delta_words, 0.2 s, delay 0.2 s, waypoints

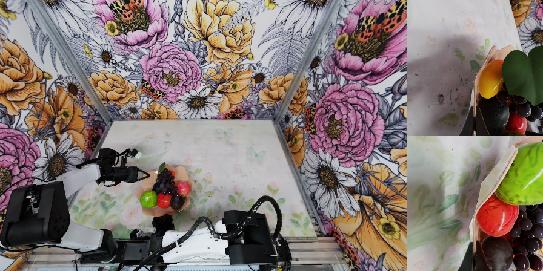R -146 706 167, -13 68 72, -13 -73 67, 3. L -264 704 347, 81 55 22, 59 -73 -35, 3. Camera 797, 0 76 64, 100 0 0

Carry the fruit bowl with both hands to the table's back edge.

R right 3 up 81 away 2 ccw 1 tipright 1 close 3 L right 1 up 80 away 4 tipright 1 close 3
